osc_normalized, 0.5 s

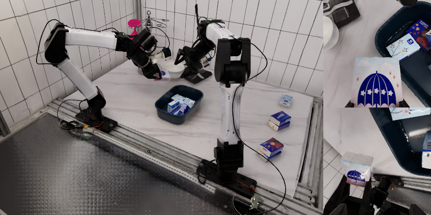R 285 37 212, -16 62 -77, -54 -71 -46, 67. L 267 141 168, 60 -25 -76, -63 -73 -27, 43. Camera -589 -391 718, 69 41 -59, 52 -86 1

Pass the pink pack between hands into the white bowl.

[0.030, -0.010, -0.028, 0.011, -0.193, 0.241, -0.53, 0.307, 0.193, -0.069, -0.054, 0.084, 0.287, 0.27]
